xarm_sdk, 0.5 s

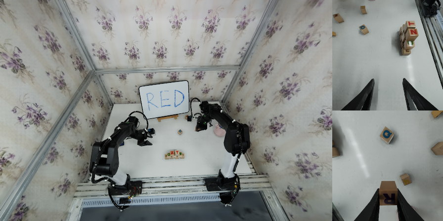R 359 -205 111, 3 24 -97, 96 -27 -4, 28. L 268 148 117, -1 -70 -71, -100 0 1, 52. Camera -141 53 910, 66 -2 -76, -4 -100 0
right.set_servo_cartesian([359.4, -204.8, 110.9, -177.9, -13.8, 74.0])
right.set_gripper_position(263)
left.set_servo_cartesian([268.0, 147.5, 116.6, 178.9, -44.4, -89.1])
left.set_gripper_position(478)

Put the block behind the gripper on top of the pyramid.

right.set_servo_cartesian([311.7, -154.4, 132.6, -179.4, -14.0, 77.6])
right.set_gripper_position(0)
left.set_servo_cartesian([268.1, 147.5, 116.6, 179.0, -44.5, -89.2])
left.set_gripper_position(477)
